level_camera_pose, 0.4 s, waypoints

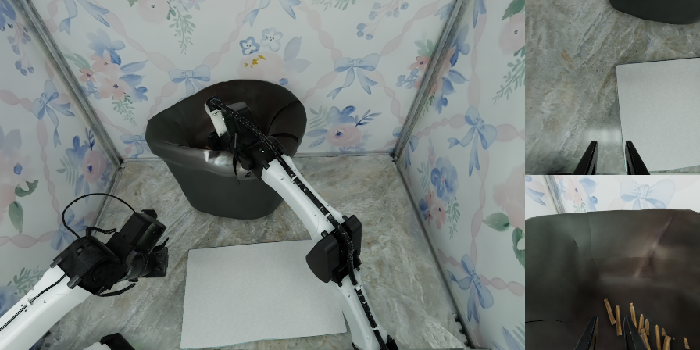R -153 533 624, -56 38 73, 79 0 61, 24. L -289 671 320, 0 88 47, 100 1 -1, 25. Camera 876, -3 75 66, 100 4 0
R462633406444538573579500561024 L428668330500588547600501499025

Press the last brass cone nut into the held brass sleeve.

R474615390444536574580499561025
